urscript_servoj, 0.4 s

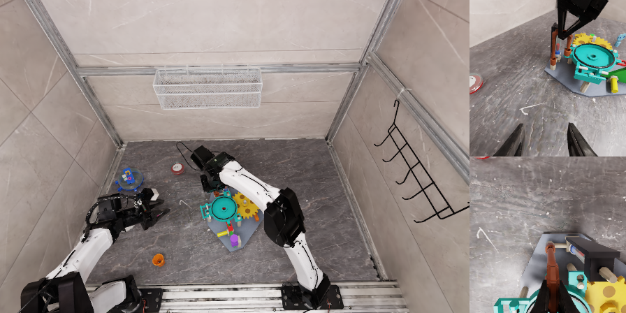R joints 44 127 118 -64 10 25, 377 29 133, 33 10 -94, 29 -96 1, 10. L joints 12 67 29 -12 54 44, 284 220 136, 53 -73 -43, -81 -59 0, 41. Camera -104 -50 896, 64 0 -77, -2 -100 -1
servoj([0.7746, 2.2110, 2.0682, -1.1089, 0.1792, 0.4377]) # right
rq_move(227) # right
servoj([0.2055, 1.1617, 0.5051, -0.2146, 0.9496, 0.7694]) # left
rq_move(142) # left

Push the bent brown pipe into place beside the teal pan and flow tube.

servoj([0.7811, 2.2168, 2.0414, -1.0878, 0.1911, 0.4370]) # right
rq_move(254) # right
servoj([0.2055, 1.1617, 0.5051, -0.2171, 0.9496, 0.7694]) # left
rq_move(145) # left
